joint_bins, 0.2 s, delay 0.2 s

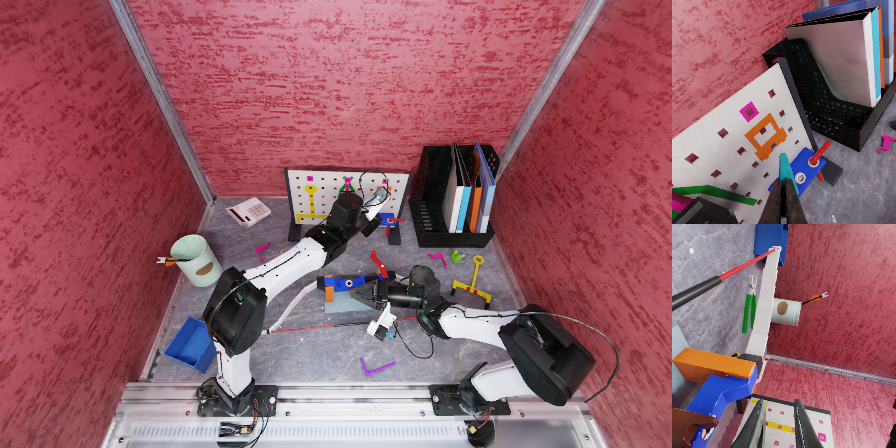R joints 34 84 26 46 -46 -106, 231 -4 162, 15 98 -16, -11 17 98, 20. L joints -40 107 88 5 -1 20, 449 -66 281, 75 -61 -26, -66 -67 -34, 6. Camera -111 64 879, 63 -2 -77, -1 -100 2

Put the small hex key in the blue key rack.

128 128 128 128 128 128 53 131 131 124 139 130 118 0
